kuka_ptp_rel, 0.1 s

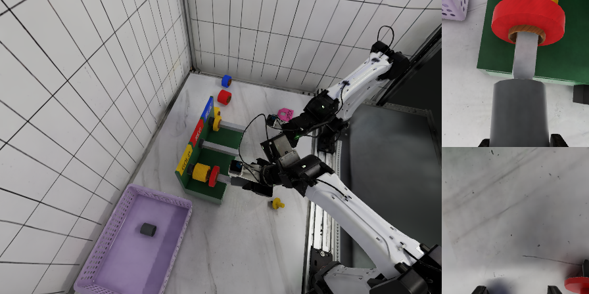R joints 46 75 44 -44 19 54, 215 -162 65, 40 -5 -92, -18 -98 -3, 46. L joints -44 89 74 -51 -22 -46, 307 94 170, 54 -2 -84, 10 -99 9, 38. Camera 317 346 798, 15 -48 -86, -96 -28 -1

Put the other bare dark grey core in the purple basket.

R: PTP_REL {A1 3.20, A2 3.68, A3 -0.99, A4 8.42, A5 5.60, A6 -1.69}
R: GRIP(46.1)
L: PTP_REL {A1 5.64, A2 1.64, A3 2.82, A4 -1.86, A5 2.69, A6 2.96}
L: GRIP(0.0)
